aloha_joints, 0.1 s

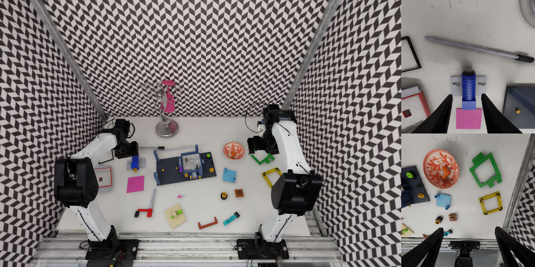R joints -4 101 103 -87 -1 -5, 338 -324 198, 9 1 -100, 1 -100 0, 90. L joints -1 108 83 -50 -3 -12, 411 303 76, 25 5 -97, 20 -98 0, 49. Camera -107 -60 880, 63 0 -77, 0 -100 -1
[-0.026, 1.877, 1.441, -0.869, -0.055, -0.218, 0.55, -0.069, 1.765, 1.802, -1.510, -0.018, -0.080, 1.00]

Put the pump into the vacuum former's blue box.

[-0.044, 1.885, 1.444, -0.865, -0.064, -0.217, 0.53, -0.069, 1.765, 1.802, -1.510, -0.018, -0.080, 1.00]
